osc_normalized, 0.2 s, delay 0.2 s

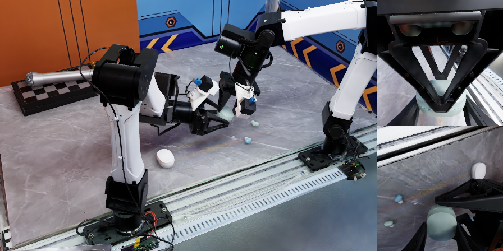R 161 -42 138, 10 33 -94, 28 89 35, 40. L 165 -26 111, -26 -94 -24, -96 27 -2, 58. Camera -623 446 790, 71 -34 -61, -42 -91 0

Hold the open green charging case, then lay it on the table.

[-0.007, -0.012, 0.048, 0.171, -0.051, -0.003, 0.24, -0.001, -0.002, 0.034, -0.082, 0.017, -0.008, -0.01]
